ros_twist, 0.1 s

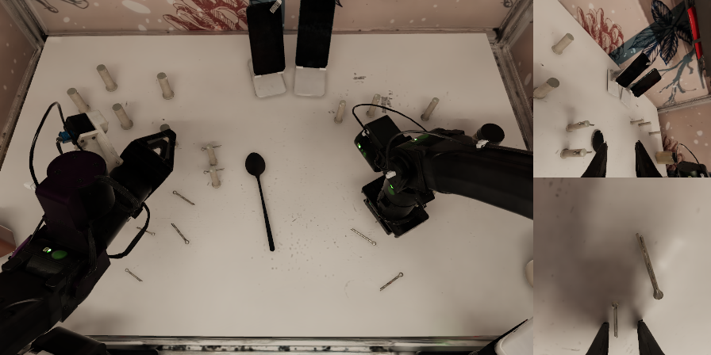R 262 -188 15, 2 -8 -100, -87 -49 2, 26. L 324 193 191, 90 -32 -30, 7 -59 81, 25. Camera 9 30 700, 44 1 -90, 1 -100 -1

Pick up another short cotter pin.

right_twist: {linear: {x: -0.003, y: -0.003, z: 0.004}, angular: {x: -0.03, y: 0.01, z: 0.00}}
right_gripper: {position: 0.027}
left_twist: {linear: {x: 0.000, y: 0.000, z: 0.000}, angular: {x: 0.00, y: 0.00, z: 0.00}}
left_gripper: {position: 0.025}
